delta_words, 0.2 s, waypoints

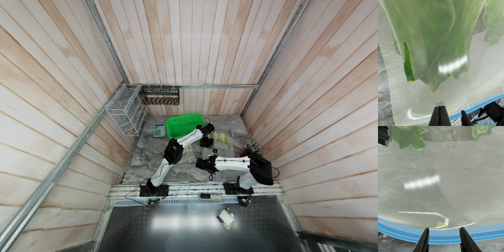R 202 835 309, 31 81 50, 93 -17 -32, 37. L 177 803 423, 42 90 -13, 87 -44 -22, 0. Camera 886, 0 77 63, 100 0 0

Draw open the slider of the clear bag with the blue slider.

R left 4 down 11 away 2 tipaway 0 open 1 L down 11 near 1 tipnear 1 tipleft 1
